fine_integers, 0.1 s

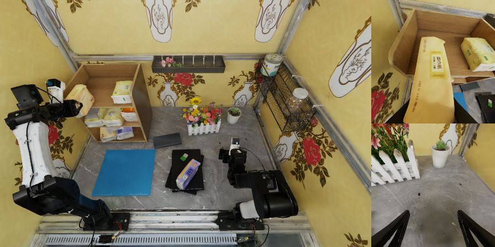R 344 -311 70, 89 -12 -44, -13 -99 1, 89. L 386 423 381, 83 -7 -56, -1 -99 11, 38. Camera -136 -64 882, 64 1 -77, 0 -100 -1
34439,-31091,7010,25955,-1543,16244,8880,38634,42296,38070,26832,639,14264,3754

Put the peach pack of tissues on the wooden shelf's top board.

34445,-31089,7020,25953,-1544,16249,8880,43658,43235,42985,26252,113,17184,2668
